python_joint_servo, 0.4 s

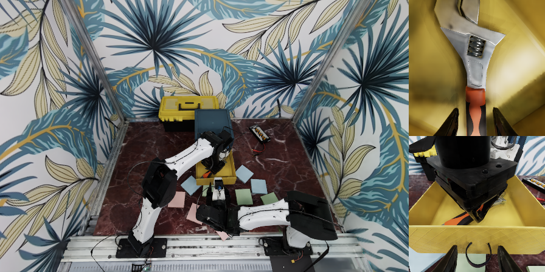R joints 78 97 45 3 70 47, 223 -8 118, 96 2 -28, 3 -100 2, 48. L joints -44 121 109 -73 0 2, 309 5 104, 5 -5 -100, -73 -68 0, 42. Camera -101 67 882, 62 -3 -78, -2 -100 2
right.servo_j([1.369, 1.695, 0.784, 0.047, 1.224, 0.813])
right.gripper.move(0.048)
left.servo_j([-0.772, 2.111, 1.901, -1.266, -0.007, 0.039])
left.gripper.move(0.042)

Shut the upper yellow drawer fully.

right.servo_j([1.369, 1.695, 0.784, 0.048, 1.224, 0.813])
left.servo_j([-0.774, 2.090, 2.064, -1.430, -0.004, 0.038])
